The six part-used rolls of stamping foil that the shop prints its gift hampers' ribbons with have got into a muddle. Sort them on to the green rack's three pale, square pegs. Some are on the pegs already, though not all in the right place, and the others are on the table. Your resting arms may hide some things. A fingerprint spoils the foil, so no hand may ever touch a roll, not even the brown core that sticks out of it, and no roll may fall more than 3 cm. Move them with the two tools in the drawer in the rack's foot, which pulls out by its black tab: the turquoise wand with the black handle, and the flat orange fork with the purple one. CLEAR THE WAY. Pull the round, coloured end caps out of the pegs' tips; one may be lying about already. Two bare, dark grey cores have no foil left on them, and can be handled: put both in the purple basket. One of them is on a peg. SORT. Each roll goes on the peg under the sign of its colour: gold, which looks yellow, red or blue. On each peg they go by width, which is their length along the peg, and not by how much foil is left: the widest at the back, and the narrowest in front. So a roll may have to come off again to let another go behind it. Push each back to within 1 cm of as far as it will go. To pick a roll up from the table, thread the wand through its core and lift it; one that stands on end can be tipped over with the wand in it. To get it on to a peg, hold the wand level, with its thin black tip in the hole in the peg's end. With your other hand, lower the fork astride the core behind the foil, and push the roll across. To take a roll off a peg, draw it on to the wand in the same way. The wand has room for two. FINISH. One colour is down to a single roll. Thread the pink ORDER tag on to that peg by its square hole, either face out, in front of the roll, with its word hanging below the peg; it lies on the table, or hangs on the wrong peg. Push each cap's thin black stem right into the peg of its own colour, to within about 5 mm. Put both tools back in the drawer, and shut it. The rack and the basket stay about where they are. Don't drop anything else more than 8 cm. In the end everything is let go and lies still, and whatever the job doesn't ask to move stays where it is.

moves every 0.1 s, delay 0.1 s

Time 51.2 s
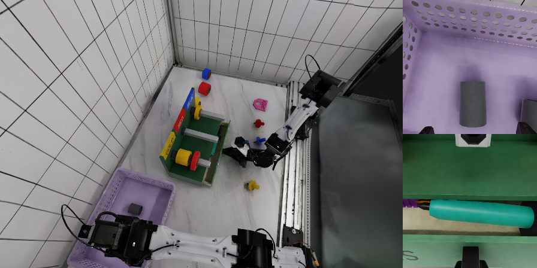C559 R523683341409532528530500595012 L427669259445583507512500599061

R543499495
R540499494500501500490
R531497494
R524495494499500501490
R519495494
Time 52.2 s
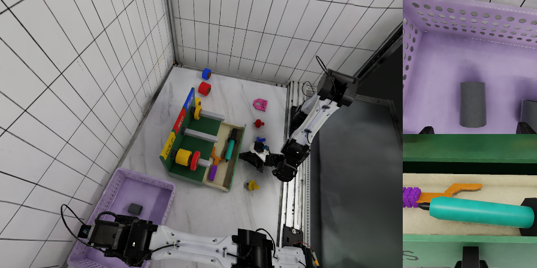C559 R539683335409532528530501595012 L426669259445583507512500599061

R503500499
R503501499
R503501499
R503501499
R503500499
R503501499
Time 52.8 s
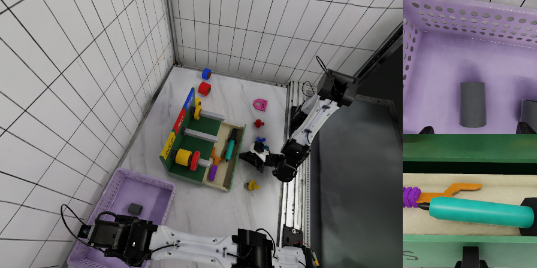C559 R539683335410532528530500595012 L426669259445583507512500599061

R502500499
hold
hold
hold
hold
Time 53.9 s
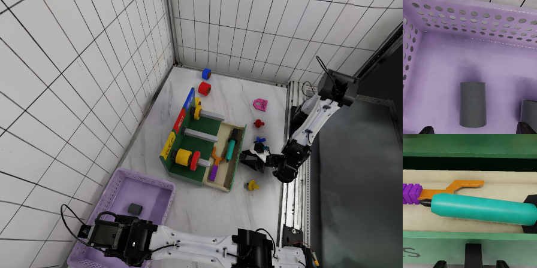C559 R539684335410533527529501596042 L426669259445583507512500599061

R503486503502501501500 L517503511505492496500
R506474503504501499500 L533504523509483491500
R507467497503497496500 L554500532514476488493
R506465491502494493500 L566490538517472488493
R504483503507488484500 L575484539521470487490
R503500516514483475500 L576483537523468487494
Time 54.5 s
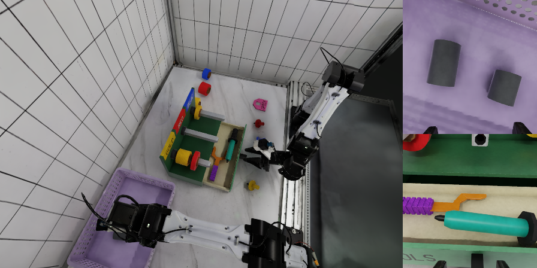C559 R541674333410536524526501597042 L441669269452588507492487599054

R502508523517475469500 L577491535524467486492
R502511526517469466500 L579500535524467484495
R505511521515461466500 L575505535525468483492
R508511515513455468500 L570505533525468484495
R508507511510450472500 L568506530525467484493
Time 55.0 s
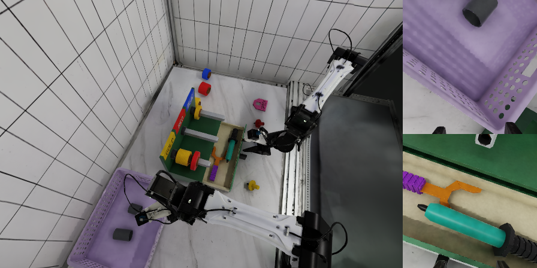C559 R539670342422562506497485599042 L468664285459590517457465583041

R507502508507446476500 L568508529526467483500
R508504509503443479495 L570509531526468482500
R509504509499442481495 L571511532526469481500
R511501510495441487495 L569511535523474481500
R513498509491441492500 L567511536521479482500
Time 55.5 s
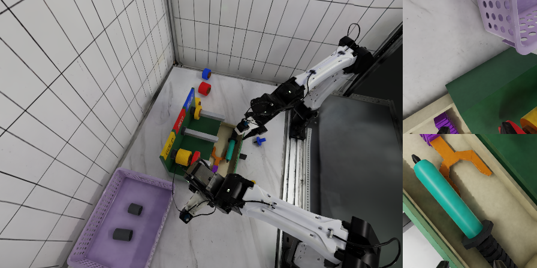C559 R538671355448582476444488582037 L495665297467589531426456551036

R510497512486446497500 L556510533518485485500
R507495515482451501500 L547510529515489487500
R502496515482460504500 L529518520509492489500
R498498513482468505500 L517527514504494490500
R494503504486477506500 L502533503501495492500
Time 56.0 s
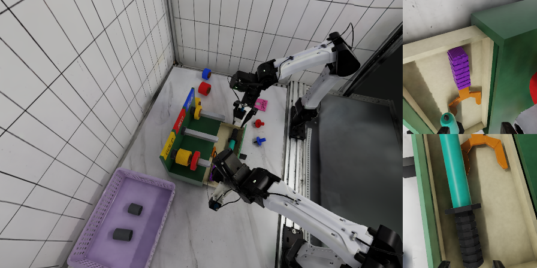C559 R536672369472579445410499544036 L513667311473585545415457531036

R490508499489484507500 L493539495499495493500
R496516490492490503500 L496539494498497495500
R499521485493493500500 L500535495498498496500
R501523484494496499500 L504532500498499496500
R504525483495497497500 L506531502498499496500
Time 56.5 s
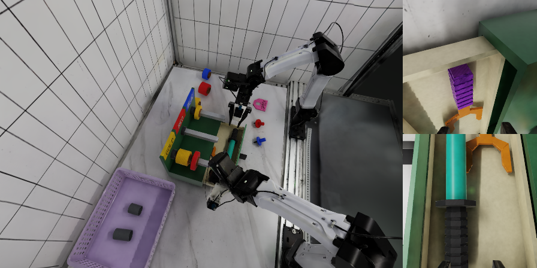C559 R534678368477575438406498533036 L510676312474586544413459528036

R504521483495498497500 L507532501497500495500
R503517484495498497500 L509532499496500495500
R502508488495499498500 L506521496497500495500
R502501492495500498500 L504511494498499496500
R503499494495500498500 L505508492498499496500
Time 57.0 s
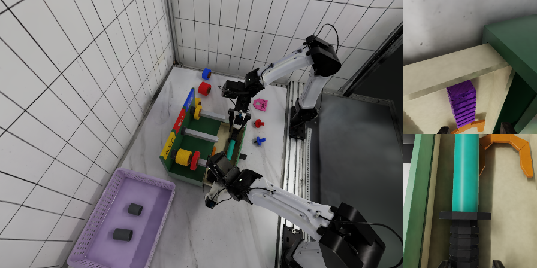C559 R534683364478575437405498530036 L509681314474586544413459528036

R504499495496500498500 L507508493498500496500
R504499495496500498500 L507508494498500496500
R504499495496500498500 L507508493498500496500
R504499495496500498500 L506508493498500496500
R504499495496500498500 L506508493498499496500
R504499495496500498500 L506508493498499497500
R503500495496500498500 L506508494498500497500
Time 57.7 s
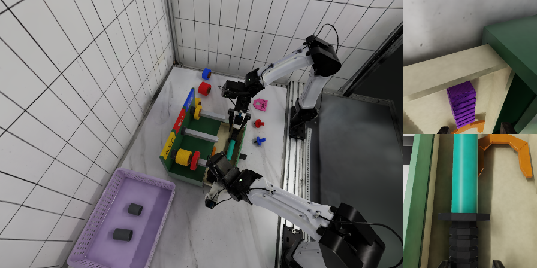C559 R534683364479574437405499531036 L509681314474586544413459528036

R502500496497500499500 L506507494498500497500
R501500498 L505505496
L503503498
L502502499
hold
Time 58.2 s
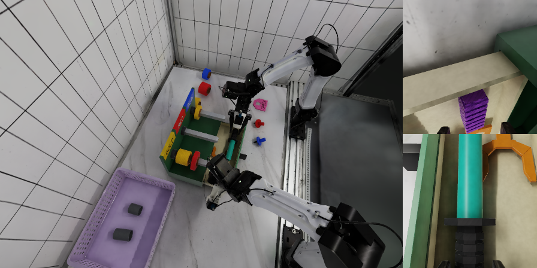C559 R535682363479573434405501531036 L511683313476587543412462529036

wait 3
R496499499502501504500
R493498497503502508500
R494505494503502506500
R495511493503502504500
R490511494503501503500
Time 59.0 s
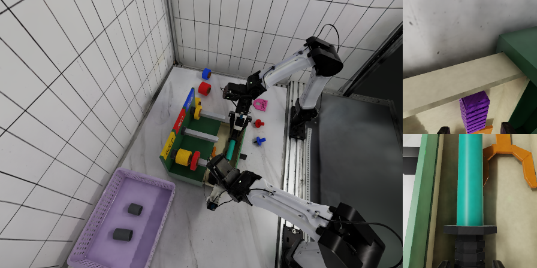C559 R534683361476571434405496531035 L511683312476587543412462529036

R487511495503501502500
R488513497
R488513498503501499500
R492510500502501499500
R495507501502501499500
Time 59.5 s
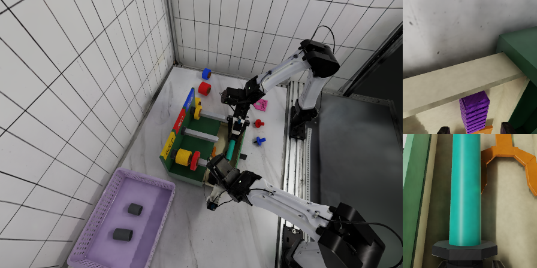C559 R533688358477571434405497530035 L511683312476587543412462529036

R495503502
R495502502
R495502502
R495502502
R495502502
R495502502
R496501502
